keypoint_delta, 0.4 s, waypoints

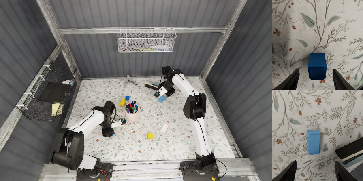R 208 805 628, -10 99 13, -60 -16 78, 68. L -186 837 343, 0 100 0, 29 0 -96, 59. Camera 889, -1 77 63, 100 1 0

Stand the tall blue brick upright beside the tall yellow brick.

R500500500497499504503501496 L501522500498500504500500495
